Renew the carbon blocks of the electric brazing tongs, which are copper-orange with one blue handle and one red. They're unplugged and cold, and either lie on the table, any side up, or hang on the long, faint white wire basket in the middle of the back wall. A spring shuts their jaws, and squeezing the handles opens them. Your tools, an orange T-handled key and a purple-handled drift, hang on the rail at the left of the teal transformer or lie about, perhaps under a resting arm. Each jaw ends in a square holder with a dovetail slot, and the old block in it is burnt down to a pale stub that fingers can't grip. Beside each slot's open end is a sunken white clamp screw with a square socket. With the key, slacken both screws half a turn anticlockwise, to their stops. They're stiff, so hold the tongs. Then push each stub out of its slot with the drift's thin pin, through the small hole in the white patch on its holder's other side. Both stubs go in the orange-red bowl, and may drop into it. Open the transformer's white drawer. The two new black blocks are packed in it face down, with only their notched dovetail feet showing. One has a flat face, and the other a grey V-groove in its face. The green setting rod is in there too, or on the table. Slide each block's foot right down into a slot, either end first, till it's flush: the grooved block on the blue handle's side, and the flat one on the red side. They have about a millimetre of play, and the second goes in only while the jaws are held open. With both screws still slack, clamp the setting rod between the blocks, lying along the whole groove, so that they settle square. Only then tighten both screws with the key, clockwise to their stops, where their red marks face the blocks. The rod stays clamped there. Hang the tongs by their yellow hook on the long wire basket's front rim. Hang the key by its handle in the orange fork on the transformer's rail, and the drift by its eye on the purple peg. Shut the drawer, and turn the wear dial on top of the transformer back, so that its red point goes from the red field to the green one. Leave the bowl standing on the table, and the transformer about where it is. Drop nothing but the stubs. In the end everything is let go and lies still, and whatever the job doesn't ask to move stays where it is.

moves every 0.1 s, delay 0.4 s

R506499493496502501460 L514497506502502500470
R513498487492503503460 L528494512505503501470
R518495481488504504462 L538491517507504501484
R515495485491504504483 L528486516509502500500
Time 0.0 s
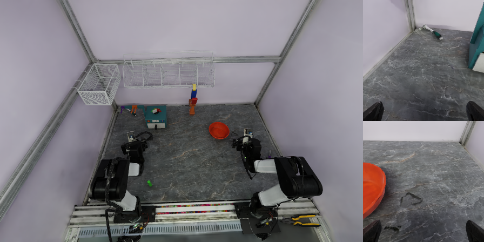C551 R597700377513538591599494488096 L423697368458534584590508542096

R513498485488503505491 L524478519512500500500
R513503482486503506500 L527475521513499499500
R517500479485504507500 L534476523514501499500
R512497483489503505500 L527479519512500499500
R510499482488503506500 L525479517512500499500
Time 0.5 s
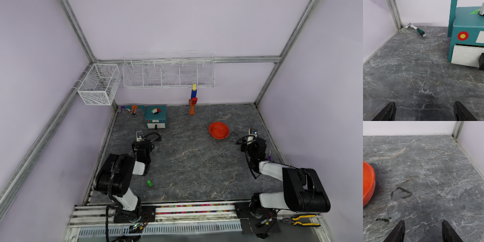C551 R602698372517546587599494484040 L435700371464534587593510535067

R511501480486503506500 L528479519512500499500
R516498478485504507500 L535477522513501499500
R512496483489503505500 L529480518511501499500
R510497481488502505500 L527480516511501499500
R510499478486502506500 L529480517511501500500
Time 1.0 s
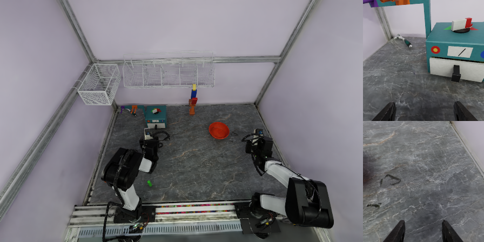C551 R607698367519557580598496480040 L445697377467527591594509532067

R515496476485503506500 L536479520512502500500
R511494482489502504500 L530481516510502500500
R508496480489501505500 L529481515510501500500
R509498478487501506500 L530481516510501500500
R514495475486503506500 L537481520511502500500
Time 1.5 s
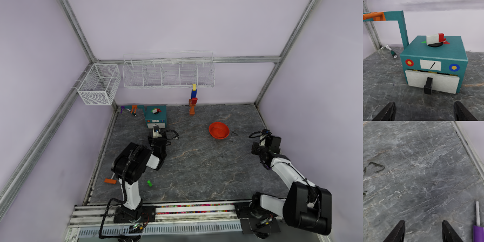C551 R615698360521572567596498473040 L460693384472517594596506528067

R510495481489501505500 L531484514509502500500
R507500480487501506500 L530484514509502500500
R507503477485501507500 L531483515510502500500
R512501475484502507500 L538482519511503500500
R508499479488501506500 L531485513509503500500
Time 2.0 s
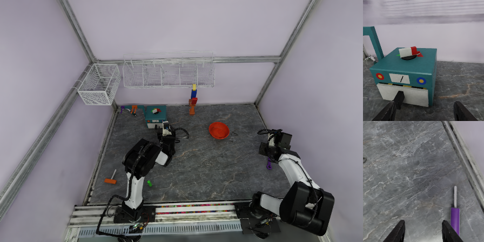C551 R623694354521580556594498466040 L474690391477508597597505523067

R505502480488500506500 L531485512508503501500
R503505480488500506500 L532484514509503501500
R506506479487501507500 L540483518510504500500
R504504483490501505500 L532486513508504500500
R500510488493500504500 L533487512508504501500
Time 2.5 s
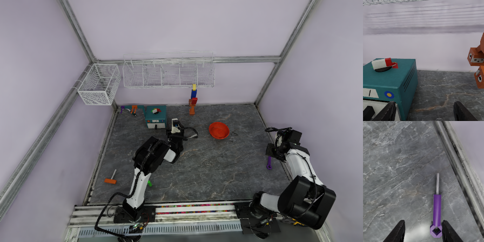C551 R629694347520588543592497462040 L487688397481500598598505519067

R497516491495499503500 L534486514508504501500
R498522492495499503500 L542484518510505501500
R498521492496499503500 L533488512507504501500
R498514494497499502500 L533488511507505501500
R498507496 L531488512507505501500
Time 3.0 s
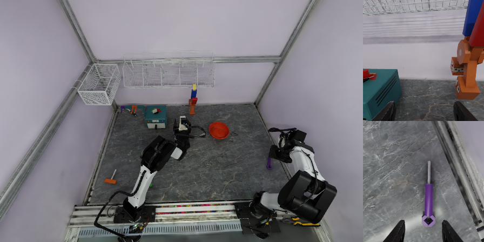C551 R632695343518592534592497460040 L499684403485491599599504515067

R498504497 L532488515507505501500
R497505496 L531491512506505502500
R496505495498500502500 L524494507504505502500
R496505495498500502500 L517495509502504503500
R497504496 L512496511501504503500
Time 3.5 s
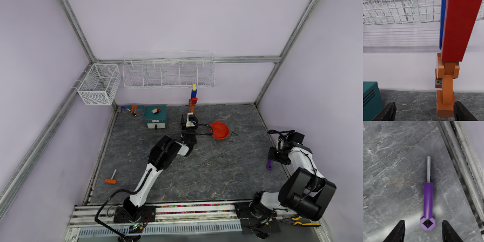C551 R632700342517593532592497460040 L510681410488483598599503512067

R498502497 L510496513501503502500
R498501498 L510497513501503502500
R498501498 L508499513500503502500
R498501499 L506499513500503503500
L505499513500502502500
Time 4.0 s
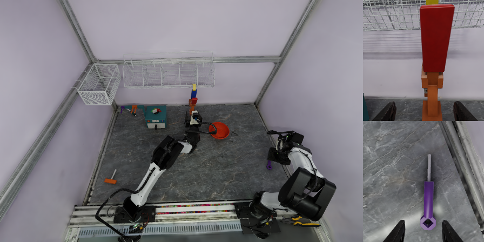C551 R632700342517593531592497461040 L516679413491479597599503510067

L504499512501502502500
L504499510
L504500507500502502500
L503500505
L503498505
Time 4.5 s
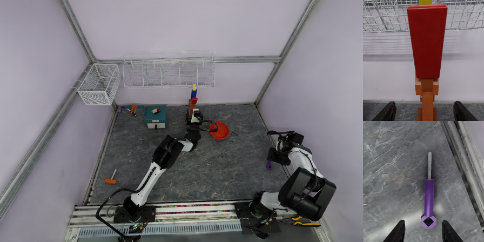C551 R631701341516594531592497461040 L518678416492478597600503509067

L503498504
L503498504
L502498504
L501500503
L501501501
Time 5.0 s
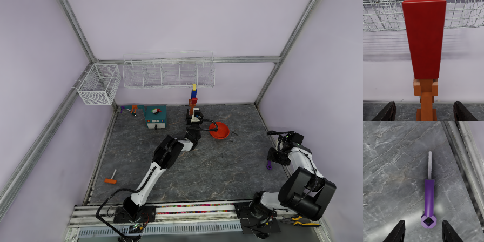C551 R631701341516594531592498461040 L518678417492479597600504509067

hold
hold
hold
hold
R503509500 L499498509500501498500
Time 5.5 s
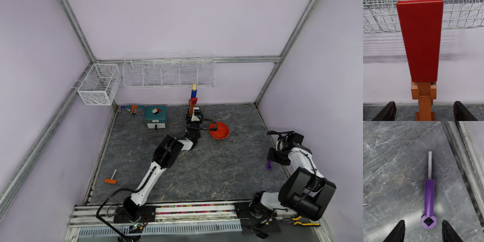C551 R631701341516594531592498461040 L519678419494478597600505507067

R506518500 L499496518500502497500
R507525501 L498496523500502497500
R509523502501501500500 L496498523499502497500
R509516505 L497501517498502498500
R509510507503500497500 L500502514498502498500
R507508506503499497500 L502502511
R506508505503499498500 L502501511
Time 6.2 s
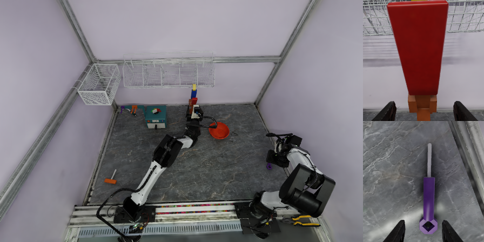C551 R631707340514595528592498460040 L518676424495477597600503506067

R505507503 L500501509
R504507503 L499501506
R503507503 L498501504
R503508503 L499501502
R503506502
